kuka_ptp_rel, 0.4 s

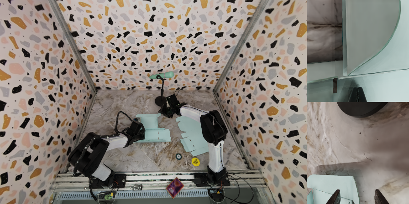R joints 27 120 85 -20 -13 49, 447 -32 62, 40 46 -80, -17 -81 -55, 43. L joints -32 88 33 1 0 -38, 286 123 16, 50 -31 -81, 0 -93 36, 0. Camera -129 63 868, 65 -3 -76, -2 -100 2

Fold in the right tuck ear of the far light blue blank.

R: PTP_REL {A1 0.98, A2 1.09, A3 -0.33, A4 1.46, A5 0.60, A6 0.70}
R: GRIP(43.8)
L: PTP_REL {A1 -0.11, A2 0.02, A3 0.14, A4 -0.26, A5 -0.26, A6 0.04}
